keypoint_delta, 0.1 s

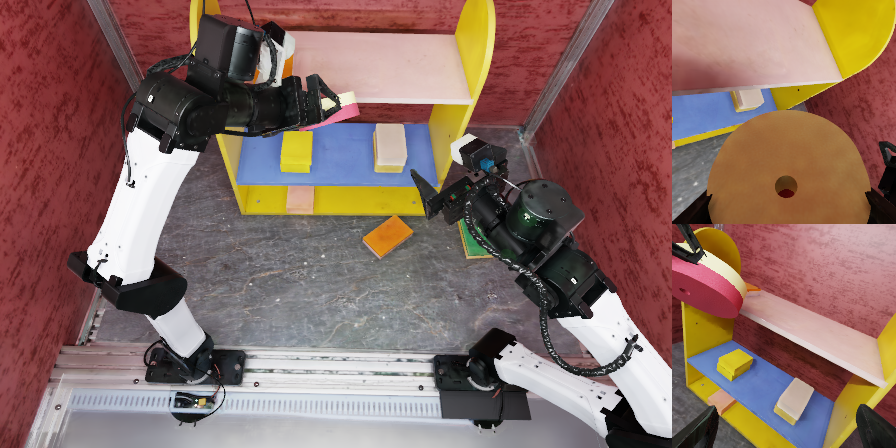R 177 488 421, -48 4 88, 84 -28 47, 90. L -23 451 489, 67 53 52, 73 -60 -33, 81. Camera 923, 2 85 53, 100 -2 0

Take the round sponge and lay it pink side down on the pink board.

R521470493497505499511527504 L514495508489499522487476528
